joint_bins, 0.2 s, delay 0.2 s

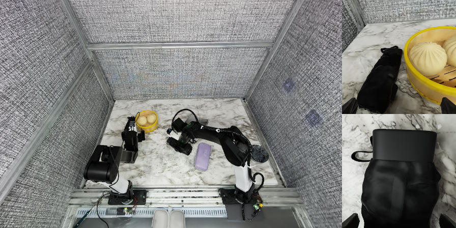R joints 44 117 83 -42 -4 -13, 299 9 31, 13 21 -97, 85 -53 -1, 90. L joints -5 90 20 49 -17 2, 380 317 84, 91 20 -35, 16 -98 -14, 92. Camera -144 50 885, 64 2 -77, 0 -100 -2

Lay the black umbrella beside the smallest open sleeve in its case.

128 128 128 128 128 128 249 128 128 128 128 128 128 255
